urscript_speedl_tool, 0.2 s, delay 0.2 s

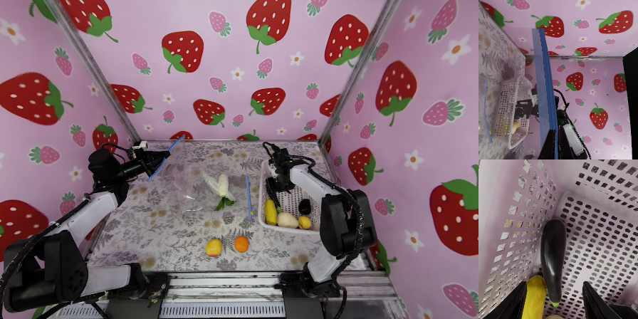R 166 709 412, -7 97 25, 97 0 25, 61. L -271 489 429, 82 1 57, 0 -100 2, 3. Camera 796, 0 77 64, 100 0 0

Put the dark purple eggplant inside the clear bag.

speedl(in_tool([-0.012, -0.001, 0.094, 0.00, 0.01, 0.00]), a=5) # right
rq_move(89) # right
speedl(in_tool([0.000, 0.000, 0.000, 0.00, 0.00, 0.00]), a=5) # left
rq_move(255) # left
